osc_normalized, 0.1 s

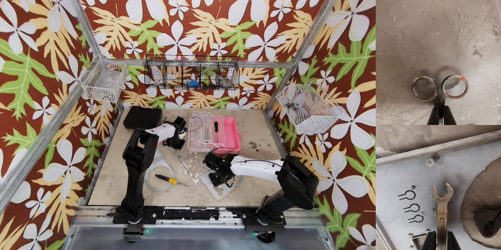R 165 -105 32, 7 2 -100, 41 -91 1, 10. L 377 126 22, 12 -7 -99, -49 -87 0, 8. Camera -127 65 865, 63 -1 -77, 0 -100 1

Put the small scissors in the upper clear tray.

[0.002, -0.001, -0.004, 0.000, 0.000, 0.000, 1.00, 0.000, 0.001, 0.003, 0.000, -0.004, 0.002, 1.00]
